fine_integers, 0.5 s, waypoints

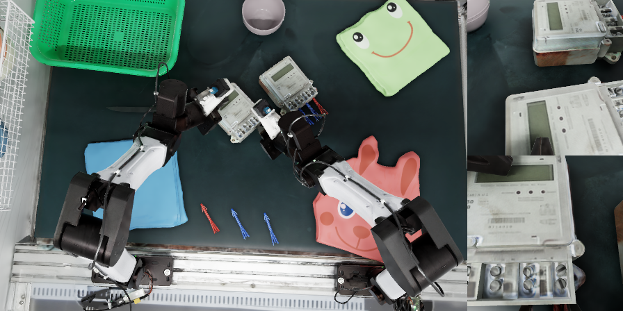R 379 -9 37, 50 49 -71, 70 -72 -1, 26. L 429 98 64, 48 -67 -57, -82 -58 -2, 0. Camera 175 59 940, 13 1 -99, 4 -100 0
37851,-894,3660,-24734,-9972,-10079,2582,42890,9787,6351,21835,-11454,11623,0

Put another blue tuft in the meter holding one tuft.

17801,2733,5036,-25997,-7947,-10517,2614,42402,9958,5554,22061,-11301,11199,0
